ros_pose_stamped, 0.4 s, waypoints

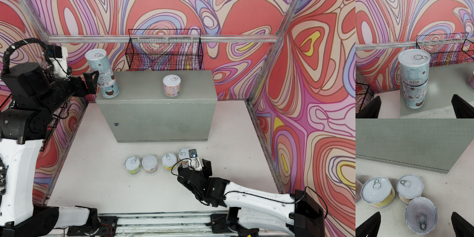R 218 -131 138, 84 11 -53, 16 -99 5, 92. L 365 245 530, 97 -17 -16, -17 -99 0, 93. Camera -119 -64 880, 63 -1 -78, -2 -100 -1
right_pose: {position: {x: 0.2175, y: -0.1310, z: 0.1375}, orientation: {x: -0.871, y: -0.081, z: -0.484, w: 0.015}}
right_gripper: {position: 0.0922}
left_pose: {position: {x: 0.3646, y: 0.2452, z: 0.5299}, orientation: {x: 0.760, y: -0.065, z: 0.644, w: 0.056}}
left_gripper: {position: 0.0927}

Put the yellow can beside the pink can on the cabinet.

right_pose: {position: {x: 0.2163, y: -0.1443, z: 0.0909}, orientation: {x: -0.869, y: -0.027, z: -0.494, w: 0.003}}
right_gripper: {position: 0.0929}
left_pose: {position: {x: 0.3645, y: 0.2452, z: 0.5302}, orientation: {x: 0.760, y: -0.065, z: 0.645, w: 0.055}}
left_gripper: {position: 0.0928}
